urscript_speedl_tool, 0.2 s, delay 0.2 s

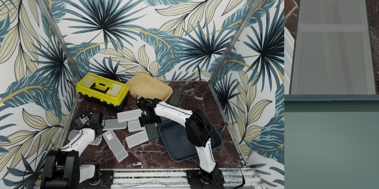R 53 830 420, -3 99 11, 96 0 28, 90. L -332 827 365, -53 78 35, 69 15 71, 93. Camera 883, 1 78 63, 100 -1 0

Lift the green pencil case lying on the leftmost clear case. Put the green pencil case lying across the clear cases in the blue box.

speedl(in_tool([0.000, 0.000, 0.000, 0.00, 0.00, 0.00]), a=5) # right
rq_move(18) # right
speedl(in_tool([0.002, 0.001, -0.002, 0.01, 0.00, -0.01]), a=5) # left
rq_move(5) # left
